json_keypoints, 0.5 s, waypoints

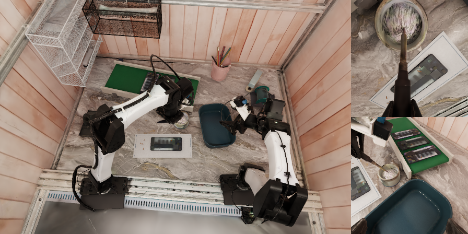R 247 -238 186, 55 67 -51, 77 -64 -2, 92. L 257 10 130, -1 1 -100, -75 -66 0, 19. Camera -151 0 942, 46 -2 -89, -3 -100 0
{"right": {"points": [181.5, -318.0, 246.9, 203.9, -201.9, 187.1, 290.1, -274.0, 184.9]}, "left": {"points": [258.0, 8.8, 249.6, 243.0, -2.5, 129.5, 271.9, 23.1, 129.7]}}

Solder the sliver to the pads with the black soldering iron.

{"right": {"points": [181.6, -317.9, 246.9, 203.5, -201.4, 187.3, 290.5, -274.1, 185.0]}, "left": {"points": [239.3, 71.5, 303.2, 242.6, 56.1, 183.8, 256.4, 70.6, 184.0]}}
